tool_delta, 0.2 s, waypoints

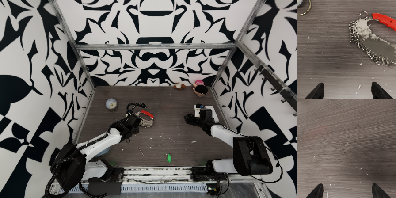R 306 806 465, -26 70 66, 95 33 2, 68. L -120 778 386, -7 81 59, 100 5 5, 64. Camera 885, 0 78 62, 100 -1 0

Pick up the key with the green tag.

R497484491513490512493 L472523482504484503494
